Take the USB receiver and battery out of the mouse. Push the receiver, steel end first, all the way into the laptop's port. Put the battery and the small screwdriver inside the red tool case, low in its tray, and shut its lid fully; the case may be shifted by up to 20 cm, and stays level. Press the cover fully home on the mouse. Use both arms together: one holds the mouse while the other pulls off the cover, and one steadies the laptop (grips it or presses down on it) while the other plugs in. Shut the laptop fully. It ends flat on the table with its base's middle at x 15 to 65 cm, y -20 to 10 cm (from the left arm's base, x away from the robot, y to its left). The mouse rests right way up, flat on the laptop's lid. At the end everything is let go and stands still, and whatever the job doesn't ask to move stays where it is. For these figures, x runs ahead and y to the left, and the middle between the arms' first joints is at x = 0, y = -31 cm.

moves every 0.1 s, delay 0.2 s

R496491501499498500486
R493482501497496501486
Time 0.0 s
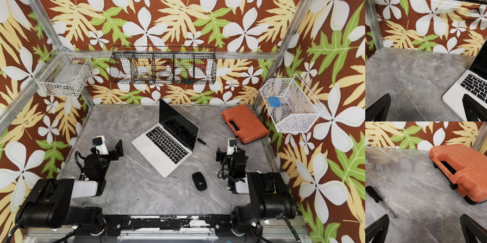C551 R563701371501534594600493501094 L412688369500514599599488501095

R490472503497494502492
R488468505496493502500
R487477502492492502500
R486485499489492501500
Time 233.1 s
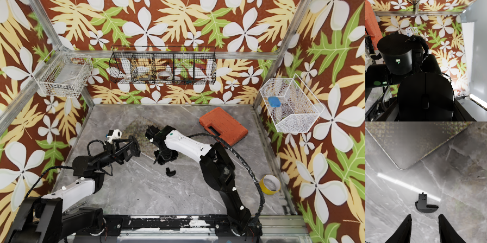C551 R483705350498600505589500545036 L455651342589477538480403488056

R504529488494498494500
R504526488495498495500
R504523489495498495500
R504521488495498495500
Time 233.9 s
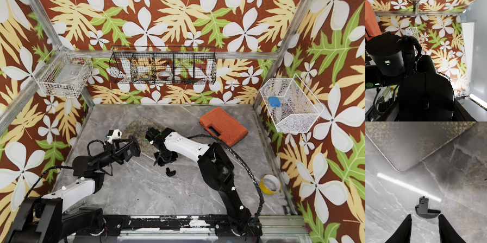C551 R482709349499600504589500545036 L455651342589477538480403488056

R503505496
R503500498
R502498499
R501498499
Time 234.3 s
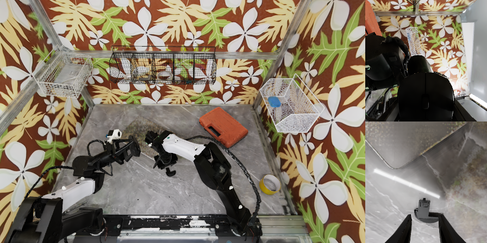C551 R483713347502600500589498546036 L455651342589477538480403488056

R501498499
R501498500
hold
hold
hold
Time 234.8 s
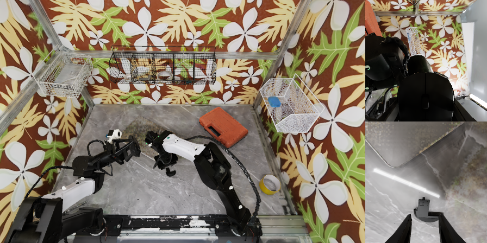C551 R483713347502600500589498546036 L455651342589477538480403488056

R499498501
hold
hold
hold
R499498501
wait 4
R499503500501502501500
R499507499501505501500
R500511497501506501500
R500514496500508500500
R499510497501506501500
R497508499501506501500
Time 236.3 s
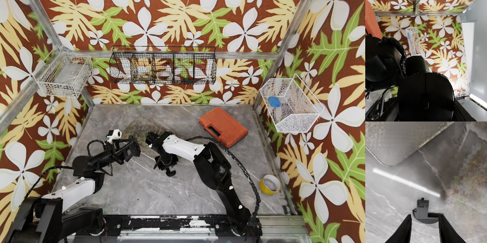C551 R484715346503600499590497544036 L455651342589477538480403488056

R498510499501505501500
R498508499501504501500
R499510499500503500500
R499510498
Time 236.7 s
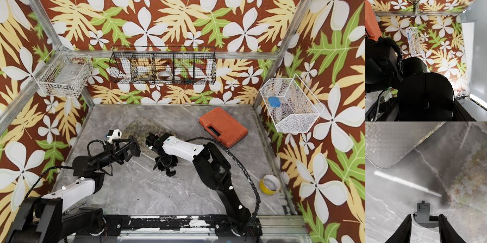C551 R484717346503600500591498540036 L455651342589477538480403488056

R500512499
R500514498
R501513498
R501512498
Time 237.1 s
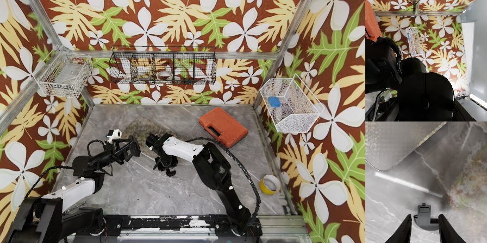C551 R483718346502600500592498540036 L455651342589477538480403488056

R501511498
R501511498
R501510497
R501510497
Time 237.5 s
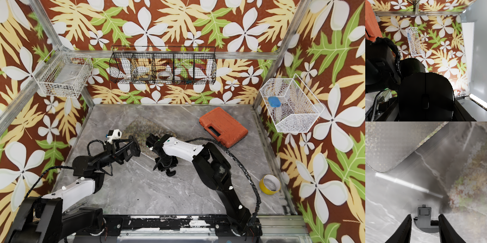C551 R483718346502600501592498540036 L455651342589477538480403488056

R501510497
R501508498
R501505499
R500503500
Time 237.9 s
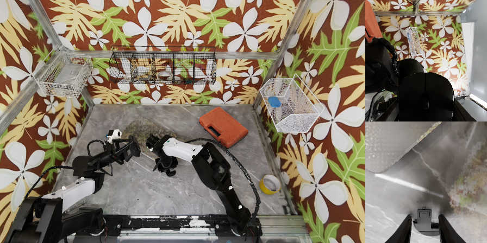C551 R484720346502600500592498539036 L455651342589477538480403488056

R500503500
R500502500
R500501500
R500501500500500500495
R500501500500500500495
R500501500500500500492
R500501500500500500492
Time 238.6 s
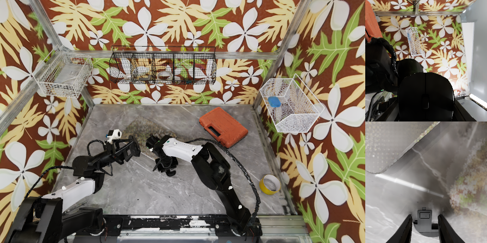C551 R483720346502600500592498538033 L455651342589477538480403488056

R501501500500500500492
R501501500500500499492
R502501500500500499492
R503501500500500499492
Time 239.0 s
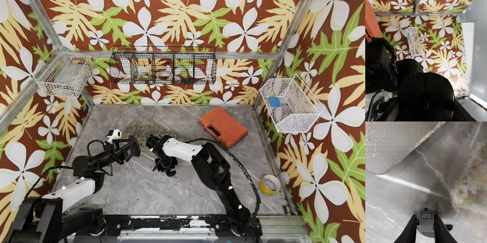C551 R483720346501600500592499538022 L455651342589477538480403488056

R503501500500500499492
R503501500500500499495
R503501500500500499495
R503501500500500499506
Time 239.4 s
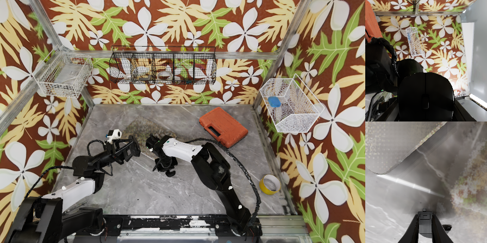C551 R483720345501600500592500538017 L455651342589477538480403488056

R503501500
R503501500
R503501500
R502501500
R503501500
R503501500
R503501500
R502497500
R502493500
R502490501
R501487503501498500500
R499484508502495501500
R496481513504491503500
R492480521507485506500
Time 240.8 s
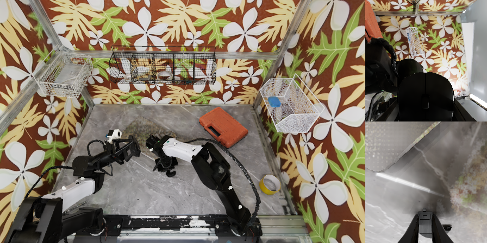C551 R483720345502600499592499538017 L455651342589477538480403488056

R489480527509480508500
R488480533510477509500
R485478537512475511500
R482477539513474512500
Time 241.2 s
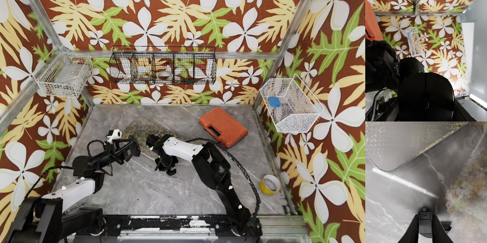C551 R483719347501600500587499550017 L455651342589477538480403488056

R482478538513473512500
R480477538513473513500
R480477538513472513500
R482479529510479512500
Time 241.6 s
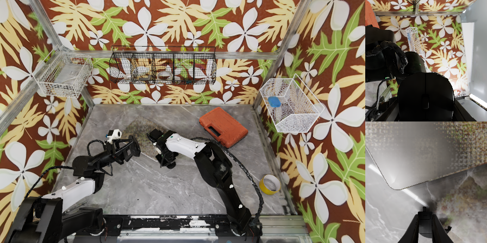C551 R482717356494600507573500568017 L455651342589477538480403488056

R481481527509481511500
R480483524508482510500
R481483523508485510500
R482487521507488509500
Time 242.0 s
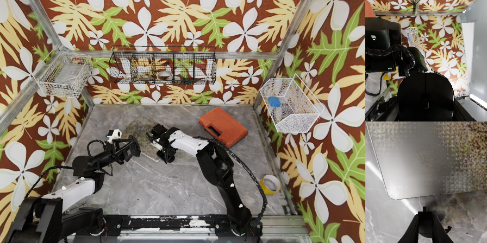C551 R480715362486598512559499581018 L455651342589477538480403488056

R483490518505490508500
R482491517504492508500
R482492516504494507500
R483492515504496507500
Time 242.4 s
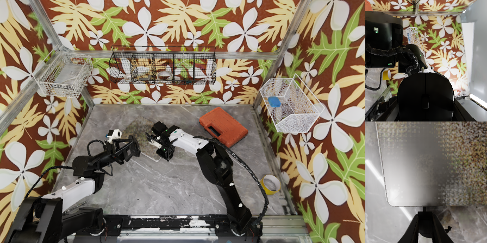C551 R477715366481597513550498587018 L455651342589477538480403488056

R482492515504497506500
R484490513503498506500
R486489512503498506500
R489491509502498506500
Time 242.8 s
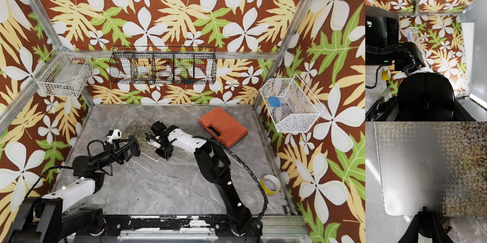C551 R475716367480597513548498588018 L455651342589477538480403488056

R489491508502498506500
R489491508502498505500
R489491508502498505500
R491491507502499505500
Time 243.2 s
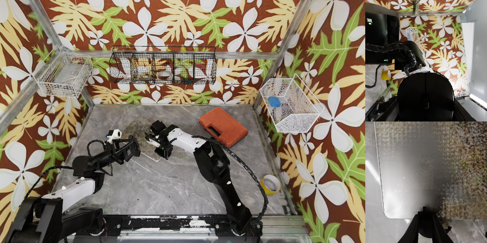C551 R474716368479597514547498588018 L455651342589477538480403488056

R495493505502499504500
R497495503
R499496502
R500496501
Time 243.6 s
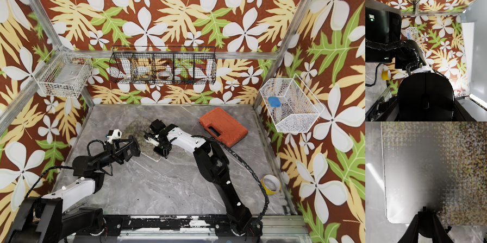C551 R472715370475596514546499589018 L455651342589477538480403488056

R501497500
R501497500
R501497500
R501497500
R501497499
R501497499
R501497499
R501497500
R501497499
R501497500
R501497500
R500498500
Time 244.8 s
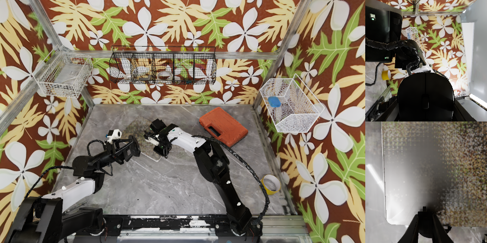C551 R472714370475596515546499589018 L455651342589477538480403488056

hold
hold
hold
hold
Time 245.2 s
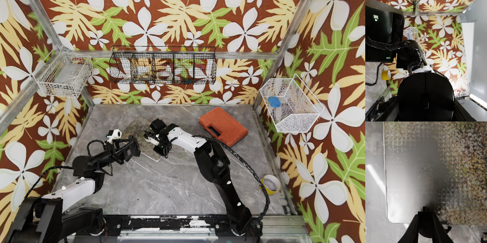C551 R472714370474595515546498589018 L455651342589477538480403488056

R504502497
R507502495
R507501496
R505499499
R504499500
R503500500
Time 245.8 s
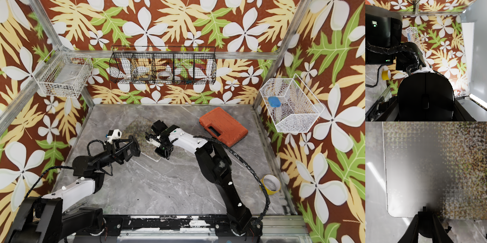C551 R474715368476596514546499589018 L455651342589477538480403488056

R502502500
R500503502
R499504502
R499505502
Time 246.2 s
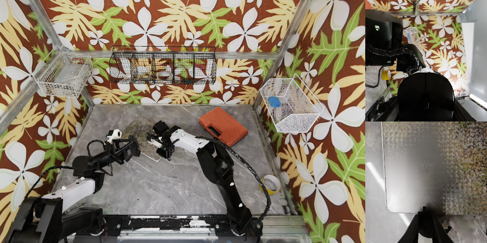C551 R476715367475596514546499589018 L455651342589477538480403488056

R498503503
R498502502
R498501503
R498501502
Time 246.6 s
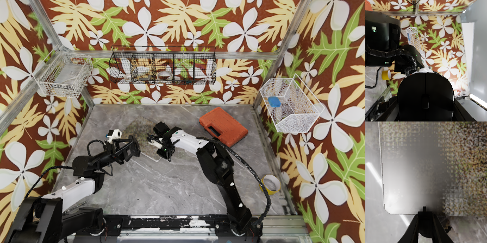C551 R476716367475596514547499589018 L455651342589477538480403488056

R499501502
R499501502
hold
hold
